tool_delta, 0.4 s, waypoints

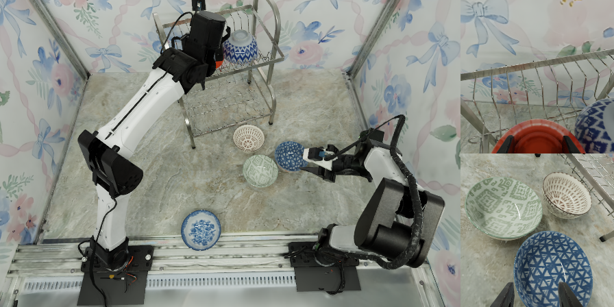R 238 722 367, -74 57 35, 21 -30 93, 38. L -73 479 626, -8 35 93, 100 -1 9, 39. Camera 836, 1 88 48, 100 -1 0

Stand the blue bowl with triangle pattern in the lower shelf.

R499495499502500505499 L494494505503498500496
